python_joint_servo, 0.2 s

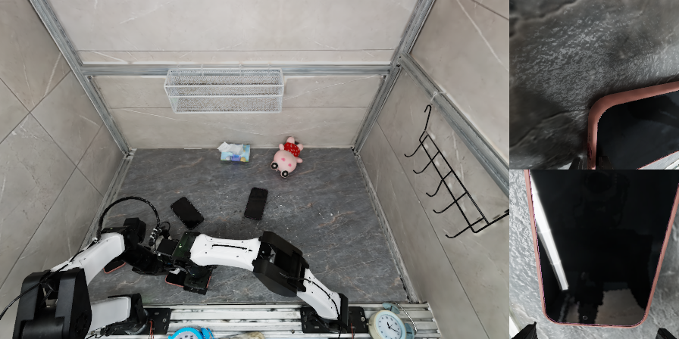R joints 74 128 104 -67 0 -5, 119 106 40, -1 -2 -100, 98 -20 -1, 72. L joints 5 73 31 -55 24 17, 145 249 23, -9 -41 -91, -18 -89 42, 12. Camera -117 -57 888, 64 -1 -77, -1 -100 0
right.servo_j([1.297, 2.236, 1.818, -1.176, 0.004, -0.087])
right.gripper.move(0.072)
left.servo_j([0.079, 1.274, 0.548, -0.964, 0.418, 0.301])
left.gripper.move(0.012)

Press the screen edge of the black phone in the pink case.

right.servo_j([1.301, 2.239, 1.783, -1.141, 0.011, -0.072])
left.servo_j([0.058, 1.298, 0.542, -0.938, 0.414, 0.287])
